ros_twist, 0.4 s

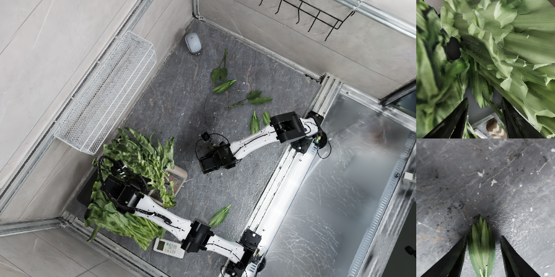R 321 -10 20, 35 -18 -92, -37 -93 4, 57. L 524 283 155, 27 -17 -95, -52 -86 0, 56. Camera 235 199 1312, 11 -19 -98, -86 -50 0

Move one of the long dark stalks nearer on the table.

right_twist: {linear: {x: 0.034, y: -0.096, z: 0.086}, angular: {x: 0.08, y: 0.05, z: -0.22}}
right_gripper: {position: 0.057}
left_twist: {linear: {x: -0.063, y: -0.059, z: 0.138}, angular: {x: -0.02, y: -0.13, z: 0.04}}
left_gripper: {position: 0.057}
